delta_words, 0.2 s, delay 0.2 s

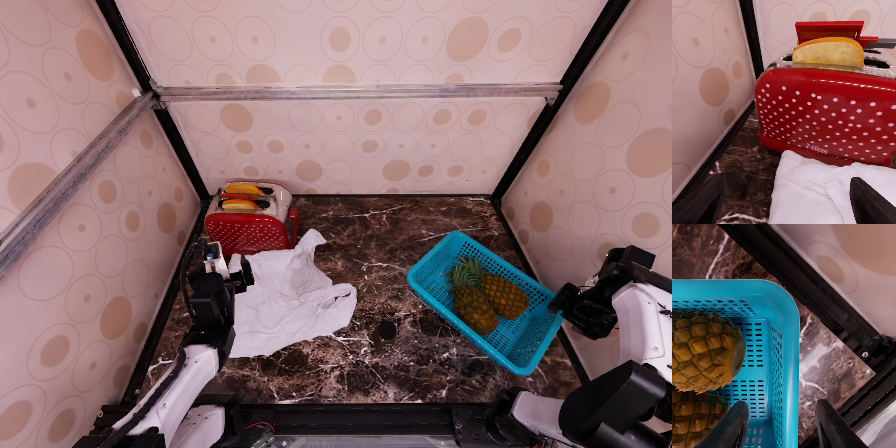R 537 647 253, 18 97 16, 67 0 -75, 47. L -290 624 390, -27 26 93, 96 6 27, 89. Camera 796, 0 77 64, 100 0 0

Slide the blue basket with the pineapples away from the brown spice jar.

R right 6 down 20 near 1 tipaway 0 close 1
